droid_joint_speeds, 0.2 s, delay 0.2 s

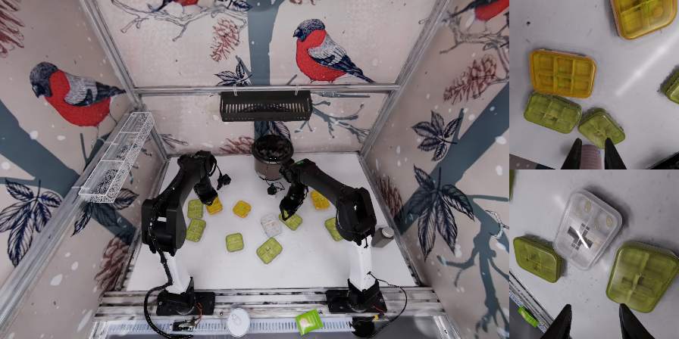R joints 28 122 104 -83 -18 -27, 302 -84 91, -29 20 -94, 75 -56 -35, 42. L joints -8 109 95 -77 1 46, 354 251 123, -2 0 -100, -81 -59 1, 19. Camera -118 50 887, 65 0 -76, -1 -100 -1

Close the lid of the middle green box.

[0.01, -0.02, 0.02, -0.01, 0.01, 0.01, 0.53, 0.00, 0.00, 0.00, 0.00, 0.00, 0.00, 0.80]
